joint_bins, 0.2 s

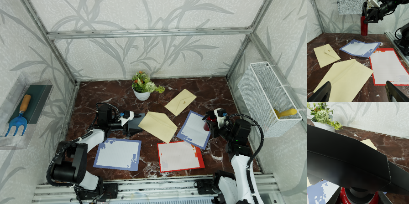R joints -17 47 28 -11 -34 -18, 292 -294 176, 85 33 -42, 36 -93 0, 43. L joints -10 90 41 17 70 31, 297 83 159, 9 -98 -18, -100 -9 0, 82. Camera -110 21 968, 55 -2 -83, -4 -100 -1

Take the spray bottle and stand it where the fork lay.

139 146 149 114 118 115 75 128 128 128 128 128 128 222
